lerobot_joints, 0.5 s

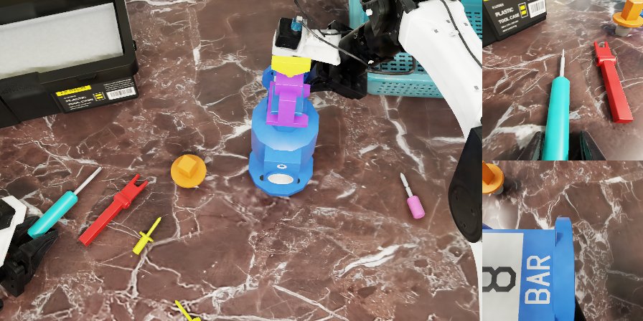R joints 14 135 122 -64 -32 -67, 470 -96 98, 4 56 -83, 99 -10 -2, 9. L joints 33 97 14 27 57 51, 272 309 13, 71 -54 -45, -60 -80 2, 36. Camera 7 -2 857, 41 1 -91, 0 -100 -1
{"right_j1.pos": 13.5, "right_j2.pos": 135.1, "right_j3.pos": 122.0, "right_j4.pos": -64.3, "right_j5.pos": -31.5, "right_j6.pos": -66.8, "right_grip.pos": 10, "left_j1.pos": 32.6, "left_j2.pos": 97.1, "left_j3.pos": 13.6, "left_j4.pos": 27.4, "left_j5.pos": 56.9, "left_j6.pos": 50.8, "left_grip.pos": 39}

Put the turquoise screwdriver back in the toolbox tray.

{"right_j1.pos": 13.5, "right_j2.pos": 135.1, "right_j3.pos": 122.0, "right_j4.pos": -64.3, "right_j5.pos": -31.5, "right_j6.pos": -66.8, "right_grip.pos": 0, "left_j1.pos": 32.9, "left_j2.pos": 99.1, "left_j3.pos": 13.1, "left_j4.pos": 32.3, "left_j5.pos": 59.4, "left_j6.pos": 50.5, "left_grip.pos": 40}
